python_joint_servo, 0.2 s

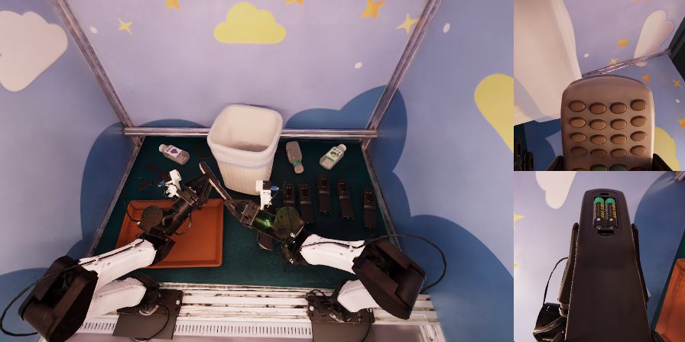R joints 52 82 31 59 -15 73, 230 45 266, 40 91 11, 34 -3 -94, 48. L joints -25 67 18 65 11 -82, 301 122 291, 76 -60 27, -34 0 94, 49. Camera -123 -55 895, 61 3 -79, 4 -100 -1
right.servo_j([0.903, 1.433, 0.550, 1.024, -0.257, 1.268])
right.gripper.move(0.048)
left.servo_j([-0.444, 1.163, 0.307, 1.139, 0.197, -1.433])
left.gripper.move(0.049)

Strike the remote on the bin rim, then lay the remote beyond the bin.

right.servo_j([0.904, 1.445, 0.563, 1.026, -0.258, 1.258])
right.gripper.move(0.004)
left.servo_j([-0.445, 1.160, 0.306, 1.137, 0.202, -1.434])
left.gripper.move(0.006)
